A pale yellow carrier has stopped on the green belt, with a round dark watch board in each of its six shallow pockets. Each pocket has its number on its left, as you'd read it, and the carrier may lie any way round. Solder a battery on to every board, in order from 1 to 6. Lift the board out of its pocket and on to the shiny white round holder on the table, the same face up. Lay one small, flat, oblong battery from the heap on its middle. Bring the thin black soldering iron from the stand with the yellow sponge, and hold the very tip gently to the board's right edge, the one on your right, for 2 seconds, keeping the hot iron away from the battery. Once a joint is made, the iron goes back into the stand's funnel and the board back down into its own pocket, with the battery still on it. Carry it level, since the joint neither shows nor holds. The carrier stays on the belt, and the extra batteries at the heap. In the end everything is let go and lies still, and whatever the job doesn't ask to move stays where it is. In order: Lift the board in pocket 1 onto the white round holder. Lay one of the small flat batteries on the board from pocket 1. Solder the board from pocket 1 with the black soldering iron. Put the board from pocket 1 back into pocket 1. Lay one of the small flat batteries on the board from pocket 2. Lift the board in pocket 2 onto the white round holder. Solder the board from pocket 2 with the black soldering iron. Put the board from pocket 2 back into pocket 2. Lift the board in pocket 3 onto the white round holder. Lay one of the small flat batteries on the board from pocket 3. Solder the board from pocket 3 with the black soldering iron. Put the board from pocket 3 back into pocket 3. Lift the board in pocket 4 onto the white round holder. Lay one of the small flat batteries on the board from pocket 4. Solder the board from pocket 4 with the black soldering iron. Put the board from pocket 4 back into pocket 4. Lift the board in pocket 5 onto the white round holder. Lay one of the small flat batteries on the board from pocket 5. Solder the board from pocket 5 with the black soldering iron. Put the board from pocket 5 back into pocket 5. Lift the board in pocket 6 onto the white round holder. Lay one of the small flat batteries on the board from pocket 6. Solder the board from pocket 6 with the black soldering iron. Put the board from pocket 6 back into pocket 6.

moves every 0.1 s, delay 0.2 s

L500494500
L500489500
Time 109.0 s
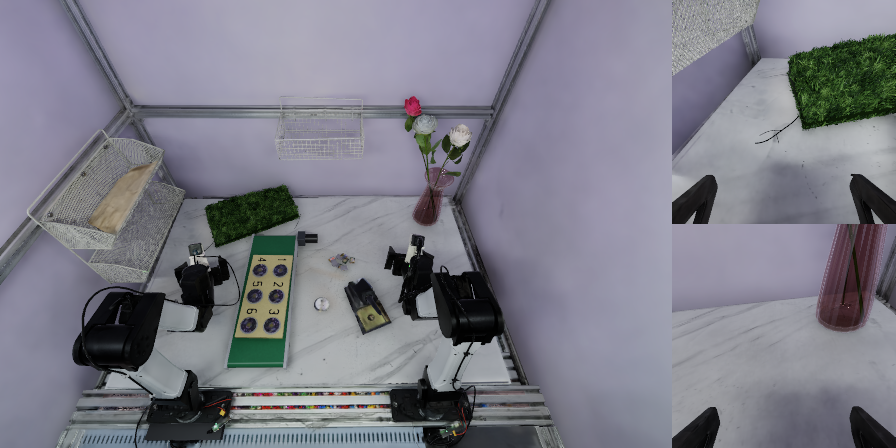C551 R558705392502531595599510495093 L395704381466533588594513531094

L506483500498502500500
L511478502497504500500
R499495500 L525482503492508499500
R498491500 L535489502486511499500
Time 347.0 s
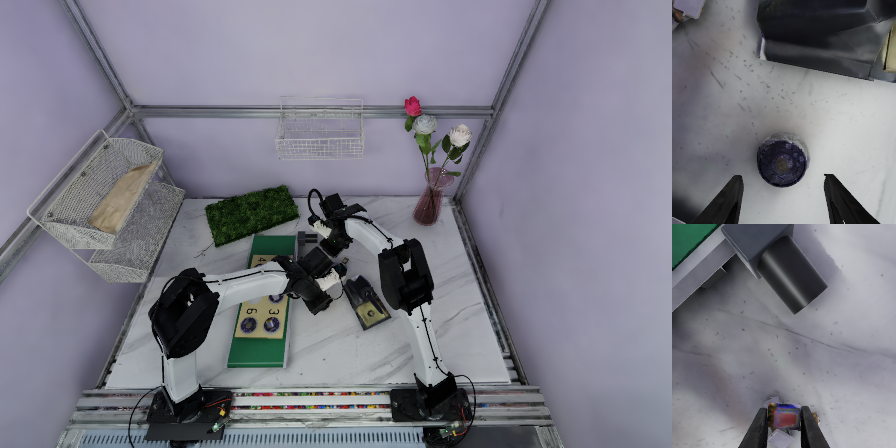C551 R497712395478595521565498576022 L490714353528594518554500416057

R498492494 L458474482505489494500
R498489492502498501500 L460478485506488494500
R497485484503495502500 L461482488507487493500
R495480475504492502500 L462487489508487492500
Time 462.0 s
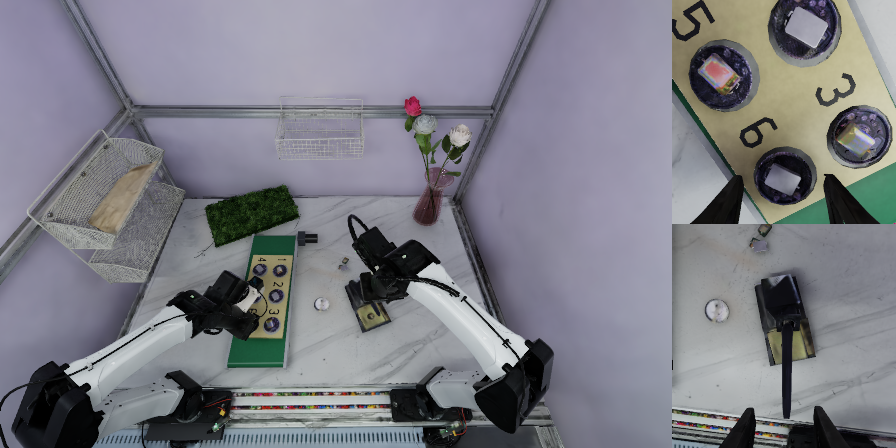C551 R527676338496596526599501513040 L439707333517595527586500449057

R501504499 L487481477496500503500
R501504499 L485482474496500503500
R501504500 L489486481497500502500
R501504500 L489491482497500502500
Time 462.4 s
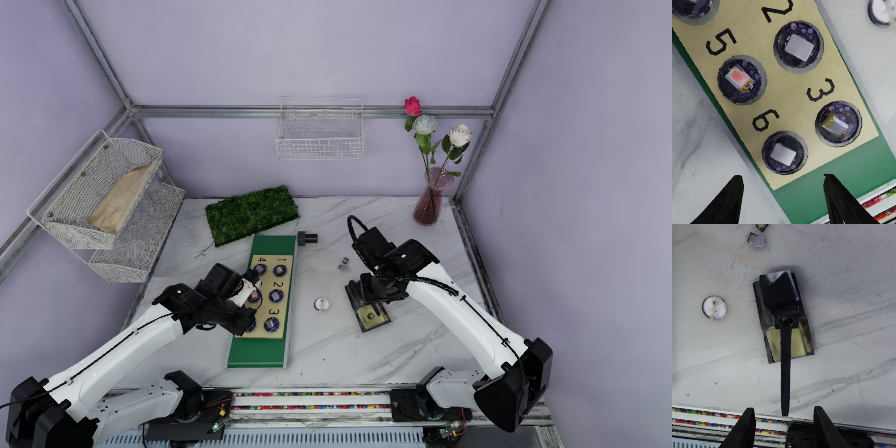C551 R527676338497597525599500513040 L438697331517594529586500449057

R501503500 L489496482497501502500
R501503499 L490496482
R501502499 L491495484
R501502499 L492497485
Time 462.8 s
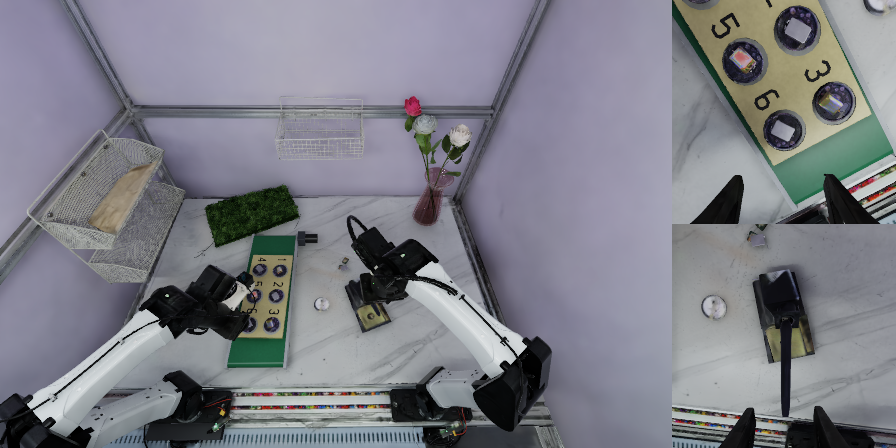C551 R527677338497597525599500513040 L436694327517595527586500449057

R501502499 L493498487
R501502499 L493499487
L493499487
L493499488
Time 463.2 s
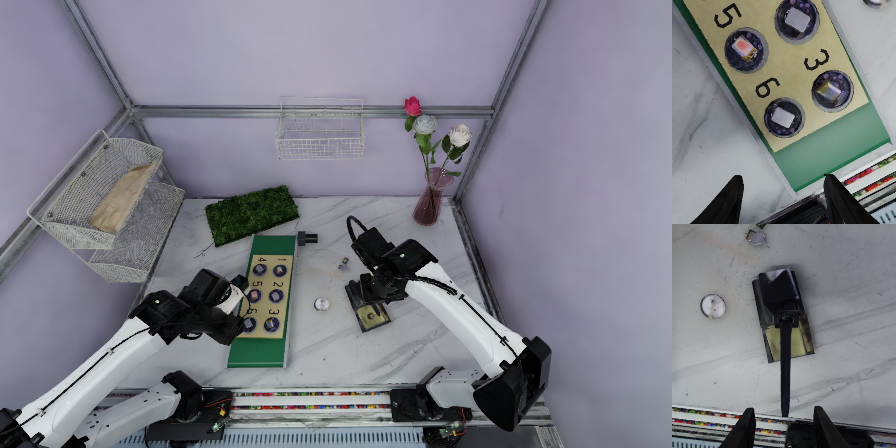C551 R527677337497597524599500513040 L434693324517595528586500449057

L495500490
L496501493
L497502494
L497501495
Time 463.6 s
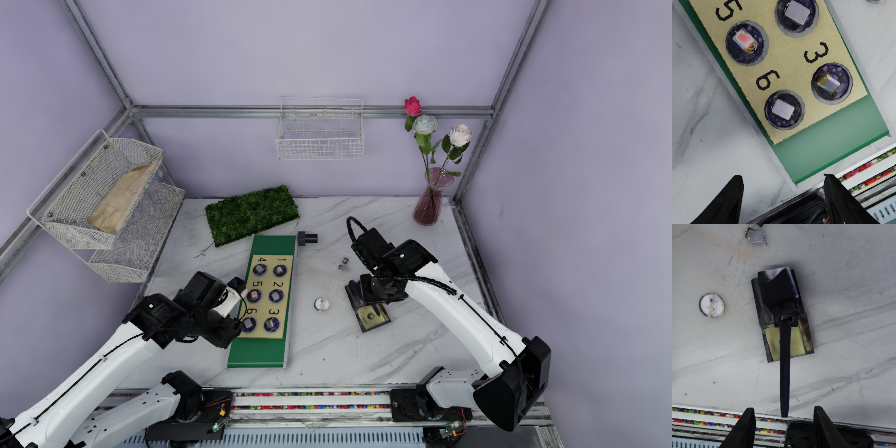C551 R527677337497597524599499513040 L433692323517595528586500449057

L498501495
L498501496
L499501497
L499501498
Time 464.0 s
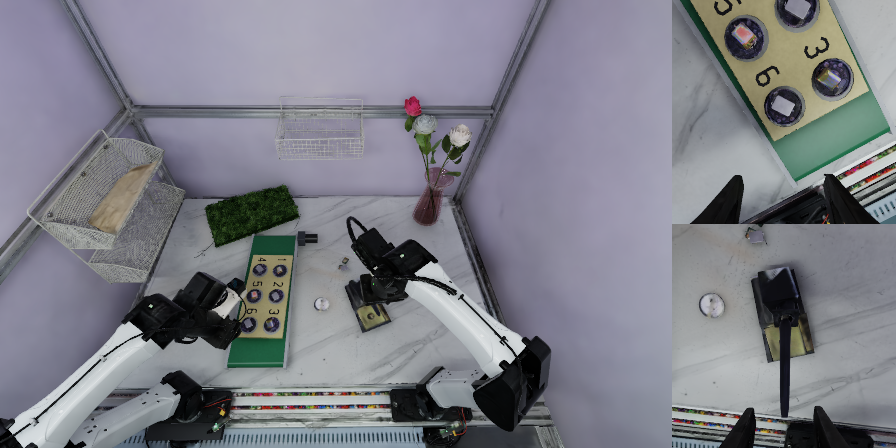C551 R527677337497597524599499513040 L433692322516595527586500449057

hold
hold
hold
hold
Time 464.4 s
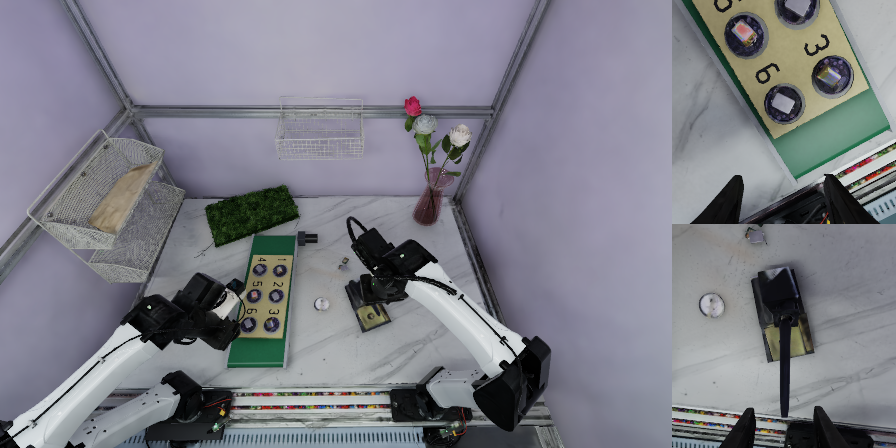C551 R527678337497597524599499513040 L432692321516595527586500449057

hold
hold
hold
hold
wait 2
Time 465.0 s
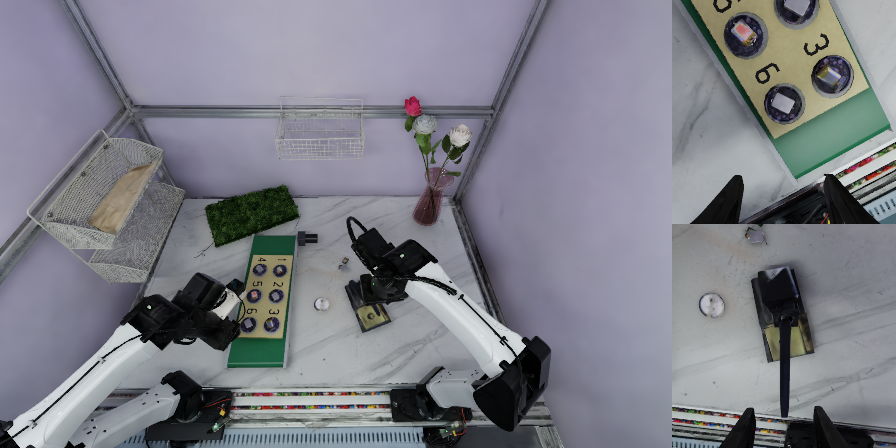C551 R527678337497597524599499513040 L432692321516595527586500448057

hold
hold
hold
hold
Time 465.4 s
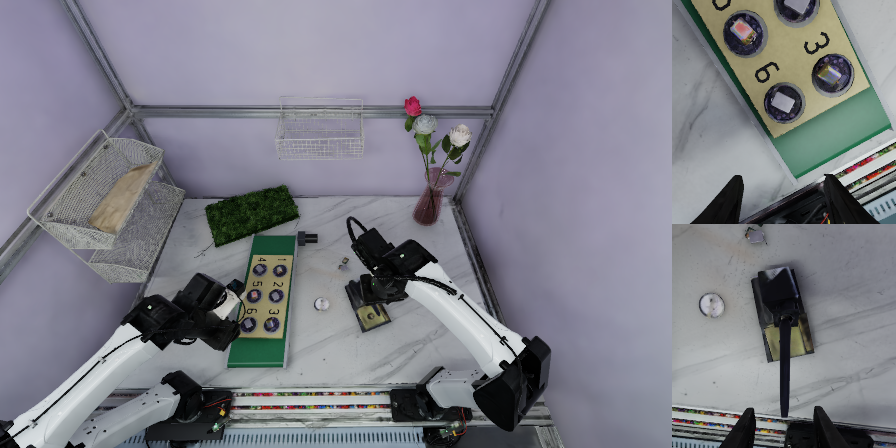C551 R527678337497597524599499513040 L432692321516595526586500448057

done
